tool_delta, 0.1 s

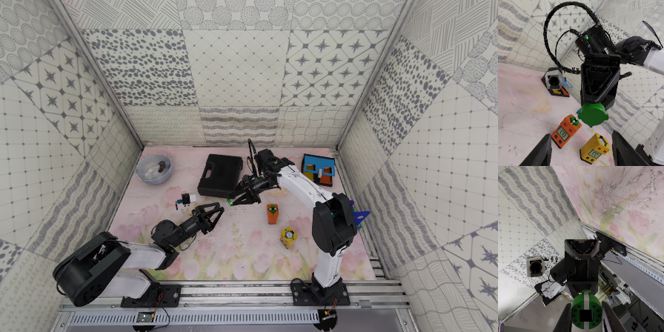R -54 661 376, -86 37 -34, 49 76 -42, 29. L -109 679 351, 81 -15 56, 37 -62 -70, 58. Camera 878, 0 78 63, 100 -1 0

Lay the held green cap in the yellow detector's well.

R490528479486521514490 L500504497498499500501
